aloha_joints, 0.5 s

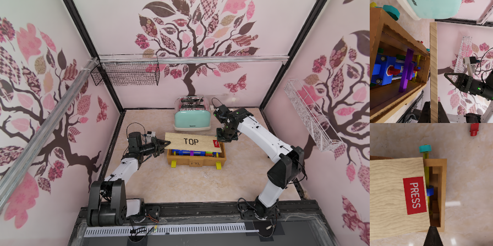R joints 30 101 99 -80 6 33, 313 -145 194, 17 -1 -98, -7 -100 0, 0. L joints 1 75 35 10 61 -68, 311 161 180, 42 -87 -25, 19 -18 96, 6. Camera -128 71 888, 64 -1 -77, -2 -100 -1
[0.013, 1.316, 0.602, 0.171, 1.068, -1.184, 0.06, 0.526, 1.756, 1.733, -1.403, 0.099, 0.578, 0.00]

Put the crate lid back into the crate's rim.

[-0.021, 1.342, 0.641, 0.166, 1.112, -1.167, 0.00, 0.526, 1.756, 1.733, -1.403, 0.099, 0.578, 0.00]
